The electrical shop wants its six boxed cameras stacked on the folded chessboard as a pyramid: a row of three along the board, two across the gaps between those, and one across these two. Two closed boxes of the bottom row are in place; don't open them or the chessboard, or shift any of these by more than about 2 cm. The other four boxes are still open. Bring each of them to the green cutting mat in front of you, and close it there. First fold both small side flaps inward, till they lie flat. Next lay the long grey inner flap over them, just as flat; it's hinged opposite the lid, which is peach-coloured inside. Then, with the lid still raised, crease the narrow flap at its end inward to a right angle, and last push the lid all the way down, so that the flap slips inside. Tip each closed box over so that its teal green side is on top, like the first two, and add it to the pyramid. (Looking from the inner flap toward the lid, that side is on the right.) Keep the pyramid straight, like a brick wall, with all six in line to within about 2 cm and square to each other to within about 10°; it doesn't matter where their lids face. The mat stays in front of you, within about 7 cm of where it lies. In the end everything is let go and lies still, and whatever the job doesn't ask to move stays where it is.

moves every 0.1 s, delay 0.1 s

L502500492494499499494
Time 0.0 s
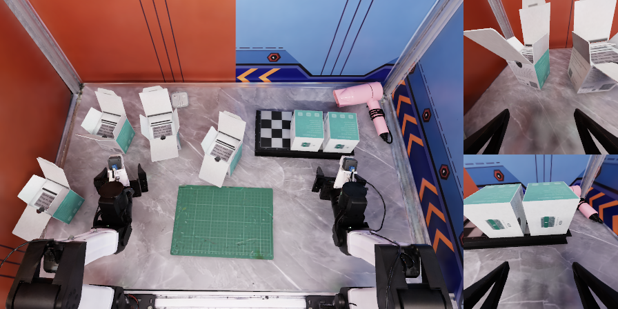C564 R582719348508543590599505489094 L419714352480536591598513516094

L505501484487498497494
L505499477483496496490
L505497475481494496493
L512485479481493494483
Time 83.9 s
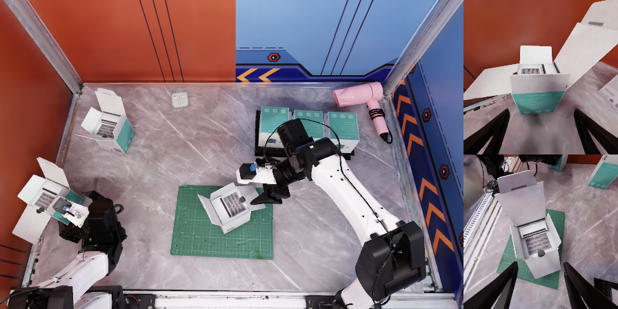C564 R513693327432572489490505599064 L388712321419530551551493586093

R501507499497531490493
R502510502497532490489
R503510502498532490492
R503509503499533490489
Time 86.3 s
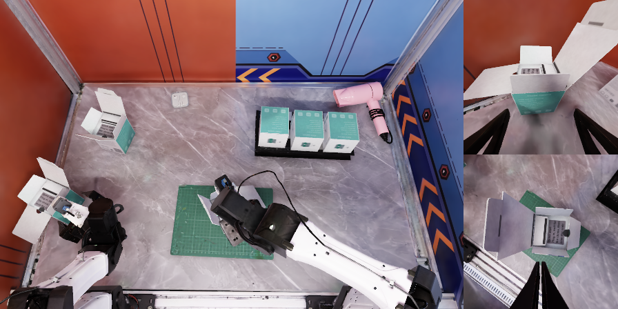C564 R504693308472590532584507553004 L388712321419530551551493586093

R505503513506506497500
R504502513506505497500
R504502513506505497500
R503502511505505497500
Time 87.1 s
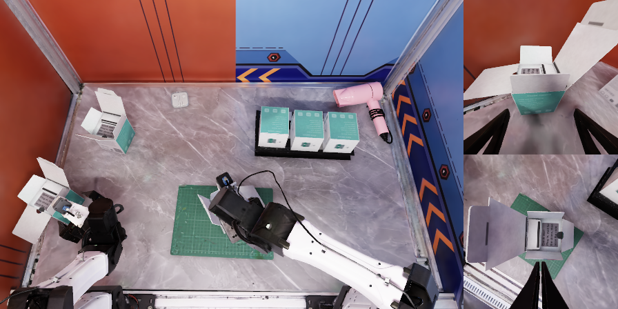C564 R506693311477589538587502549004 L388712321419530551551493586093

hold
hold
R500501498
R500502498
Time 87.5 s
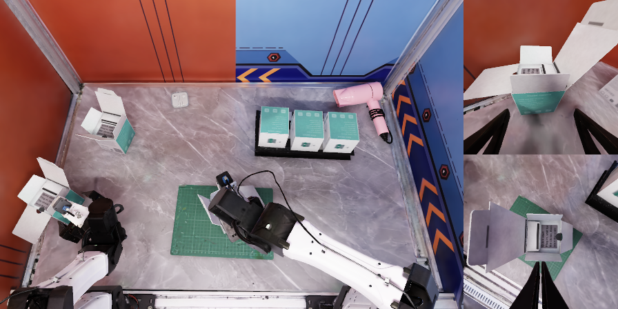C564 R506693311477589539587502549004 L388712321419530551551493586093

R501501498
R501501499
hold
R501502499
hold
R501504506494499497500
R502505512490498495500
R500506516486498493500
R500505516485497492500
R497504519482497490500
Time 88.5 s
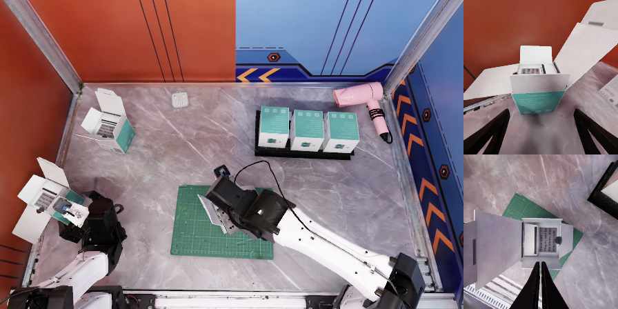C564 R505695316481593531588502547004 L388712321419530551551493586093

R496503524480498488500
R493502528483499490500
R493502526487499493500
R493501521490498496500
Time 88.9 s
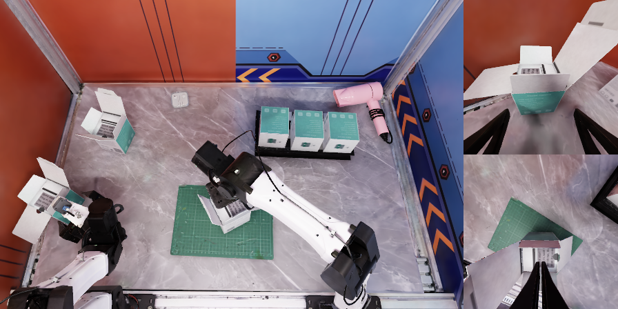C564 R499696328488598518589502546004 L388712321419530551551493586093

R490498523492498498500
R491511522495499499500
R493526520497500500500
R495537516499500500500
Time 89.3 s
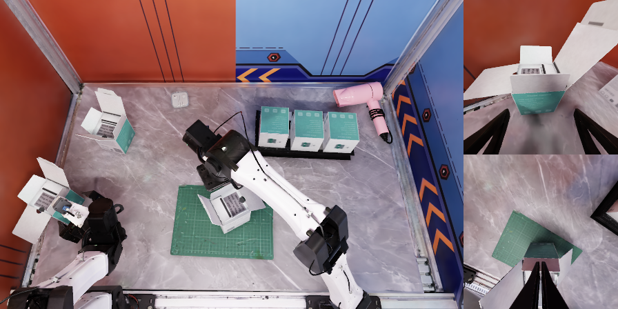C564 R495697337488598516589504546004 L388712321419530551551493586093

R493531515
R494512501507500506500
R498494485513501510500
R501484483513501510500
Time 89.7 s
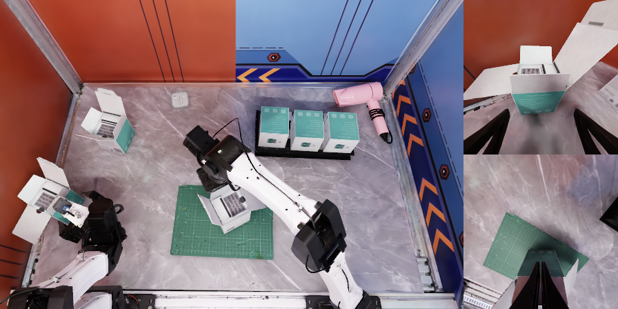C564 R496710335489598515589503545004 L388712321419530551551493586093

R498477486518500514500
R499488490519500515500
R504501493514501509500
R505506495510502505500
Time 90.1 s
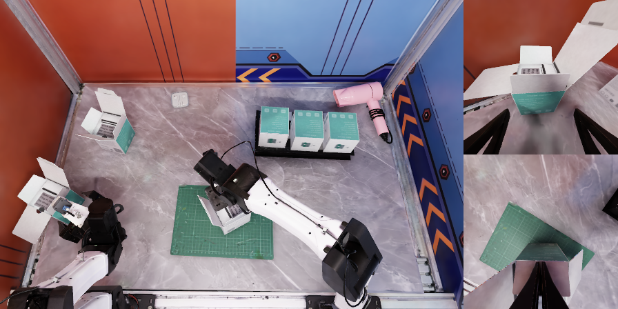C564 R499709327481594528588504547004 L388712321419530551551493586093

R506506496507502502500
R514496487506502501500
R520485480506501500500
R522474475506501500500
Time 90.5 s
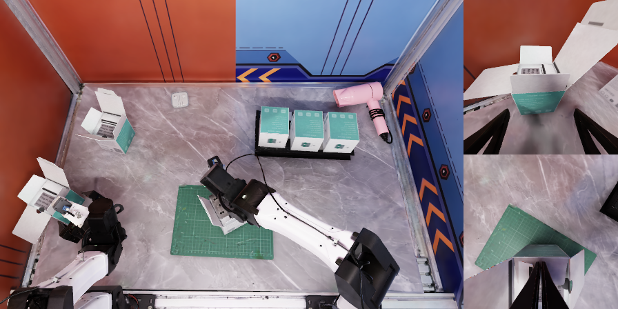C564 R500708325478591536589503546004 L388712321419530551551493586093

R520465476508502502500
R517464479510503505500
R518471478510503505500
R515476478510503506500
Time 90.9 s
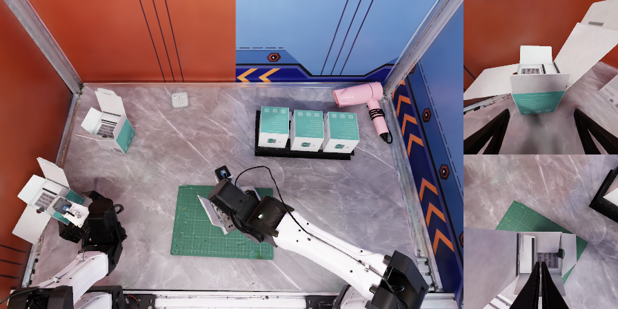C564 R506699315474586543588503547004 L388712321419530551551493586093

R509475481511502509500
R505493486512501510500
R503511490512500509500
R502519495510500507500
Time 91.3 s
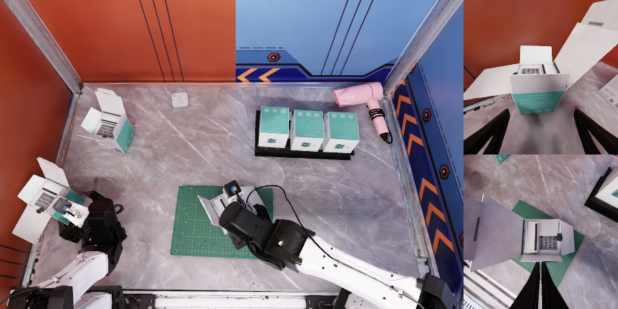C564 R509700308469582549587504549004 L388712321419530551551493586093

R490510516509500506500
R479494535509500508500
R477487540508500508500
R483500535505500504500
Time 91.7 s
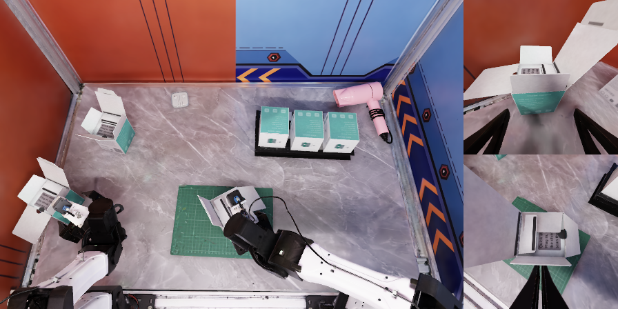C564 R508706312469579553588503548004 L388712321419530551551493586093

R485509526503499503500
R491514517502499501500
R498517511501500499500
R508499497504500500500
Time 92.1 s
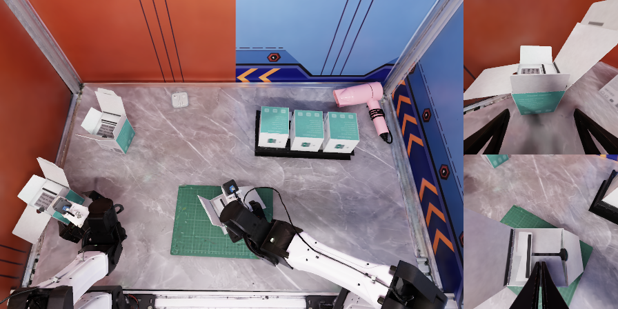C564 R504708318467576555588504548004 L388712321419530551551493586093

R517482486507500502500
R525484483507500501500
R526488485507500501500
R522495493506501501500
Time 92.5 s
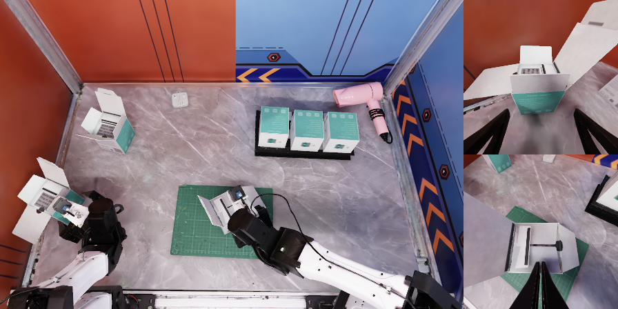C564 R510705313464572559588504548004 L388712321419530551551493586093

R517501495505501501500
R511498497505500502500
R507493499506500503500
R505491500506500503500
